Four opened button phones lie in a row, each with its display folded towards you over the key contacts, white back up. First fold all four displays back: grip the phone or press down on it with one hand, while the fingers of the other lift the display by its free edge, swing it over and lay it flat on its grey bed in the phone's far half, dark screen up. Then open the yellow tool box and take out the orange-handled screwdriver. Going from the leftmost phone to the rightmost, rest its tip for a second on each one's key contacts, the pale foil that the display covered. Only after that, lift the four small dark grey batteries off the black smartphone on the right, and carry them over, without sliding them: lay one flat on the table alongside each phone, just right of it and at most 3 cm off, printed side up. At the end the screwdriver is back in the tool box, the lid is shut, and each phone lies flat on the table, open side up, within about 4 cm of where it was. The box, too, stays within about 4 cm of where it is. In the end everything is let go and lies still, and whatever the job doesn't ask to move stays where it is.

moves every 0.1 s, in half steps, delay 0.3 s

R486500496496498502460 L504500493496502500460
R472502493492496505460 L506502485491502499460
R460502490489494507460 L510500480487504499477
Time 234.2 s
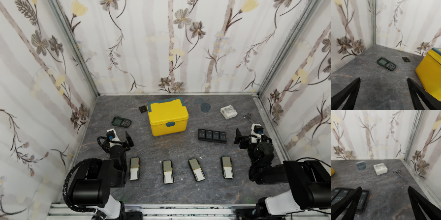C551 R603693374508516598600498492095 L434696371472518594595490530095

R453500488488494509460 L513500475485504498500
R455506489484496511460 L515512471480504498500
R455508489481496512473 L516522470479506497500
R454506491481496512490 L515528467476506497500
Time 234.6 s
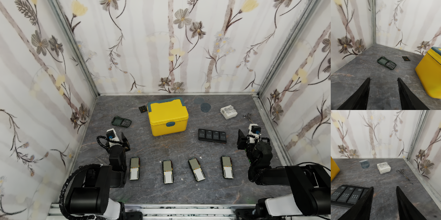C551 R599693373504519598600499496037 L435694369473520594595491530055

R451502492483498513500 L515528467476506497500
R448504490480496514500 L517524468476506497500
R444504488480496514500 L517524468476506497500
R442502488477496514500 L517524468476506497500
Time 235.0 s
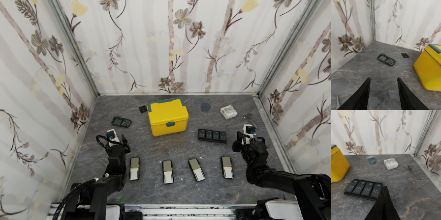C551 R590694370497527596600504502000 L436694366474527593596492529055

R438500486477496514500 L517518468479504497500
R432502485476496516500 L517514471479504497500
R427502482475496518500 L516510473479504497500
R423502480473494519500 L514506476479504497500
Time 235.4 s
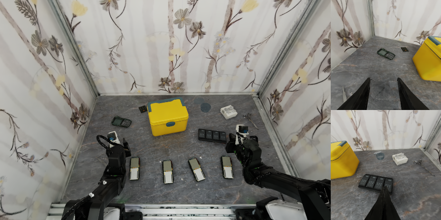C551 R580695368490536593599510507000 L438696361477536590596494527055

R421502481473494519500 L513502478481504496500
R442502484477498514500 L510500483486504496500
R440508483476498513500 L511500481486504496500
R434512482473496514500 L513498482486504496500
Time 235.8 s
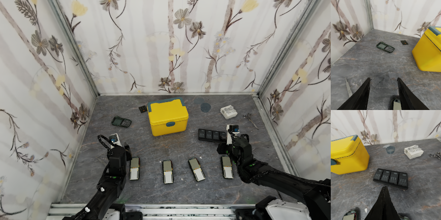C551 R566695365480545587597520513000 L440698356479545587597496525055

R429506483473494514500 L514492485488504497500
R421502483474492517500 L514490485488504497500
R417504479473490519500 L513492482488504497500
R416506478474490517500 L513492482488504497500
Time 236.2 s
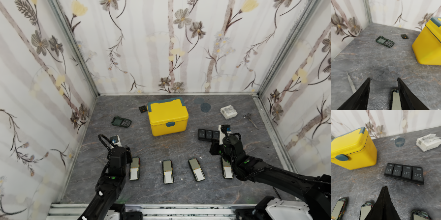C551 R555697362472554580595528514000 L442699353481552583597497524054

R412506475471488518500 L512492479486504496500
R410502474471488518500 L513492478486504496500
R414500477473488519500 L515490479486504496500
R410502474473488519500 L515492474484504495500
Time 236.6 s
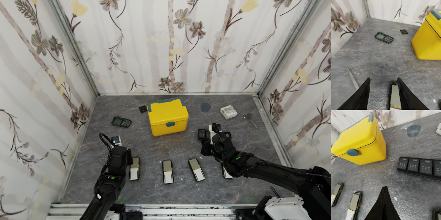C551 R543698359464560571592537516000 L443700350483558579597498522054

R409504473470488519500 L516494473483504497500
R411504473471488518500 L514494473483504497500
R410502472471486518500 L516496470481504496500
R408504471470486519500 L514496469481504496500
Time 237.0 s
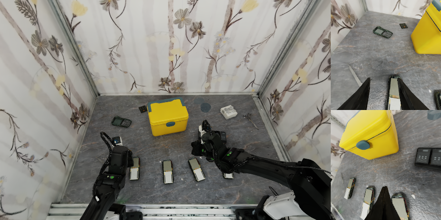C551 R529699356454565560587546516000 L445700347485565575598499520054

R411504473473486519500 L516494470481504496500
R410508472473486519500 L515496467479506497500
R406510470471484518500 L516498465477506496500
R410506472473486519500 L516500465477506496500
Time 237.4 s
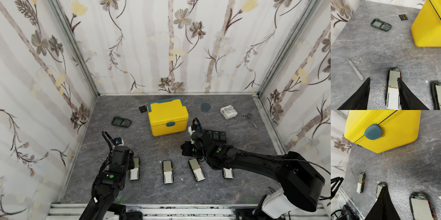C551 R516700353445568548582556515000 L447701342488572568598500518054

R408510471473484519500 L518508457473506495500
R409512469472484520500 L520512454468506495500
R409512473473484519500 L519512453470506496500
R404512473473484521500 L521518450467506497500
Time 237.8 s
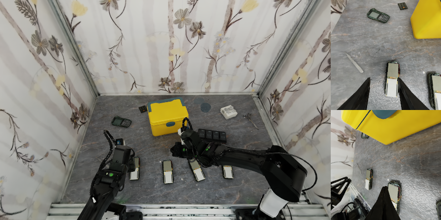C551 R503703350437569535576563513000 L449701338491579561599500515054

R402508474474484524500 L521524445465506496500
R407508472475484522500 L520526447465506496500
R413506474478486522500 L517526452468504495500
R424504475482486519500 L515520460473504495500
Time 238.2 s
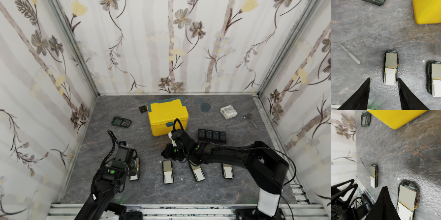C551 R491708347430568521571570508000 L453704331494588548599501510054

R432500481484488519500 L514516469477504496500
R442498484486490515500 L513510475480504495500
R450496486487492513500 L511506478483504497500
R463492487492492509500 L508500486490502497500
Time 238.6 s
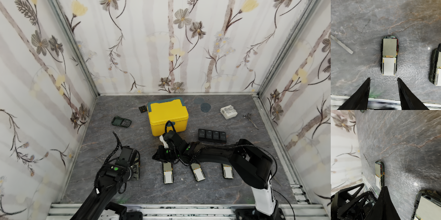C551 R480711344424564510565576504000 L455710325497594533600501507054

R468494488494492510500 L507498488492502498500
R468496488495494509500 L506498490492502498500
R467500489493494508500 L505500487491502499500
R465500488493494508500 L505500487491502499500
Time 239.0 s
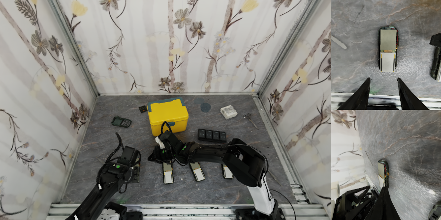C551 R475712342421561504561579501000 L456712322498597526600500506054

R465498488493492508500 L505500487491502499500
R468498490496494507500 L504498489491502499500
R473496491497494505500 L503496490494500499500
R480496490499496506500 L504494493
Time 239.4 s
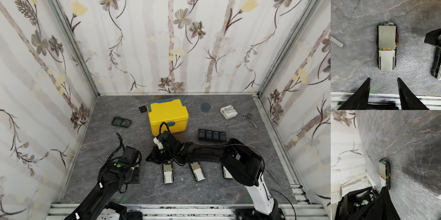C551 R473713342420560501560580499000 L457713321499597522600500505054

R484496492500496504500 L502492497
R485496494 L502492497
R486498492 L502492497
R486498492 L502492497
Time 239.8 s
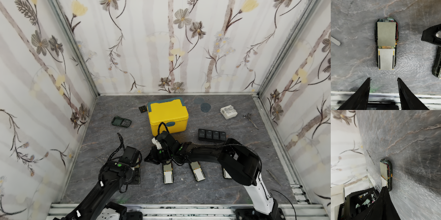C551 R471713342419559500559581499000 L457714320499598520600500504054

R488498493 L501494498
R490498497
R496498500
hold
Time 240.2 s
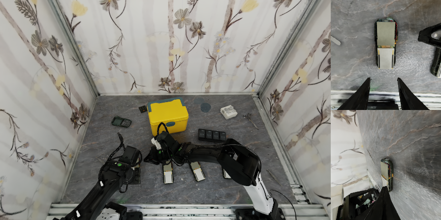C551 R470713341419558499558581499000 L457713320500598519600500504054

hold
hold
hold
R484500500500498500500 L505508508503498499500
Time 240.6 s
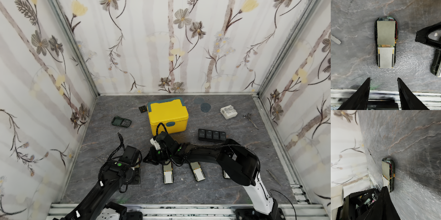C551 R469713340418557498557582500000 L457713319500598519600500505054

R467500497500494500500 L509518512503494499500
R471506494 L509524512
R488518488498496496500 L504530509
R493528489497498493500 L498536503
R484530492497500493500 L496540500
R482524494497500493500 L494536499
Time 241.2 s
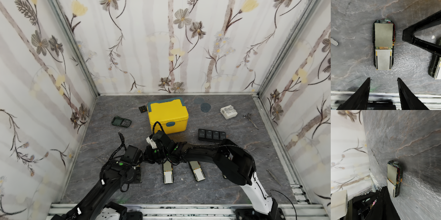C551 R464712341417555498555583502000 L459714321500598520600498506054

R485522494 L495530501
R490522497 L495526501
R493524500 L494526499
R499524502499502495500 L493524496
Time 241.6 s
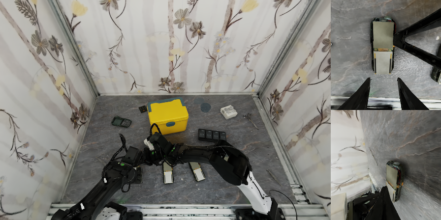C551 R461714340417556496556583502000 L459717321501598520600498507054

R503526499499502495500 L491524495
R502524501 L491524495
R500522500 L491524492
R499522502 L492522493
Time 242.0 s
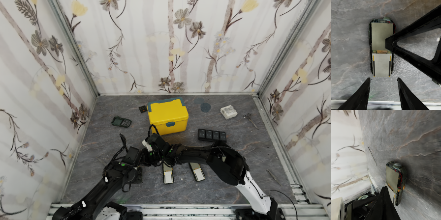C551 R459716340417556495556583502000 L460718322501598521600497507054

R499516502 L492522493
R499510502 L491520492
R500504504 L491520492
R501504503 L491518492
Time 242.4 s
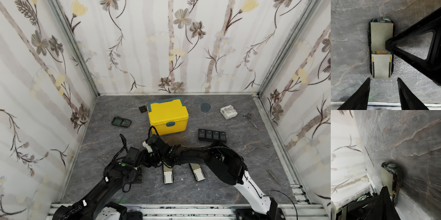C551 R459720339418557494557582501000 L460719322501598521600497507054

R501504503 L491518492
R501504503 L491514492
R501506503 L492508498
R502506501 L496502500
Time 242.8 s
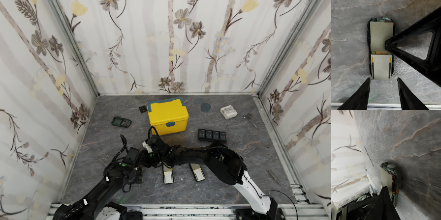C551 R459720339418557495557582501000 L460720322501598521600498507054

R502504501
R502504501
hold
hold
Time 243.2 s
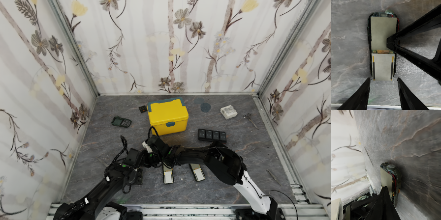C551 R459720339418557495557582501000 L459721321500598520600499507054

L500500500500502500495
L500500500500500500495
L500500500500500500495
L500500500500500500495
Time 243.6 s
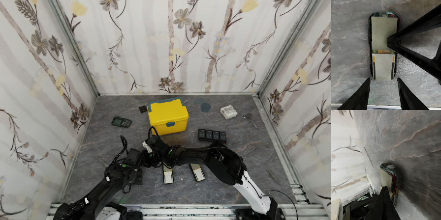C551 R459720339418557496557582501000 L459721321499598520600499507053

L500500500500500500495
L500500500500500500495
L500500500500500500495
L500500500500500500495
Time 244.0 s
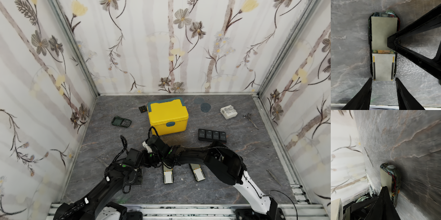C551 R459720339418557496557582501000 L459721321499598520600499507046

L500500500500500500495
L502500501501502498495
L503500499501500498495
L503500499501502498495
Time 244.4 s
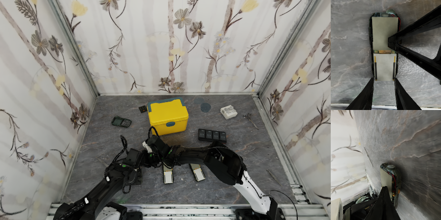C551 R459720339418557496557582501000 L458722321499598520600500507040

L503500499501502498495
L503500499501502498495
L504500500501502498495
L504500500498500499495
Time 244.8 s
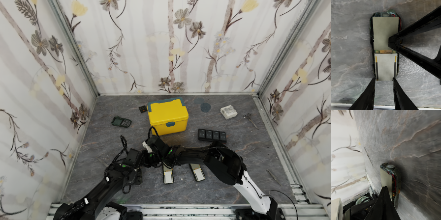C551 R459720339418557496557582501000 L458721321499598521600500507033

L502500501498500499495
L502500501500500500495
L502500501500500500495
L502500501498500499495
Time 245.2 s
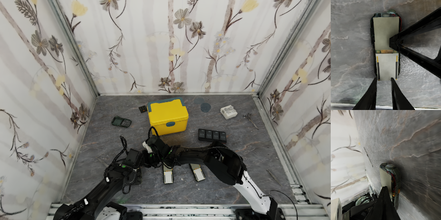C551 R459720339418557495557582501000 L458721321498598521600500507027

L502500501498500499495
L502500501498500499495
L504500500499500497495
L504500500499500497495
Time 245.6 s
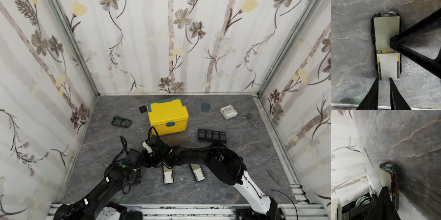C551 R459721339418557495557582501000 L458722321498598521600500507020

L504500500499500497495
L504500500499502497495
L506500501499502497495
L506500501499502497495
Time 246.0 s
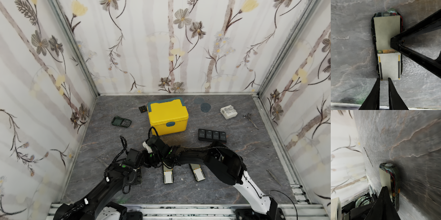C551 R459721339418557495557582501000 L458722321498598521600501507015

L506500501499500497495
L507500500499500497495
L507500500
L506500501
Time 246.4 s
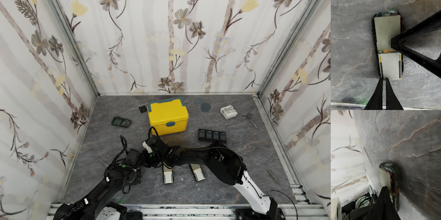C551 R459721339418557495557582501000 L457721321497598521600501507004

L504500500
L504500500
L504500500500500496509
L506500501
L507500500
L507500500
L507500500
L507500500
L507500500
L507500500
L507500500
L507500500
L506500501
L506500501
L507500500
R500484500 L507486500500500496490
R500470500 L507470500
R500458500 L504460500
R499448502 L499450502
R512446503 L494460499502500504540
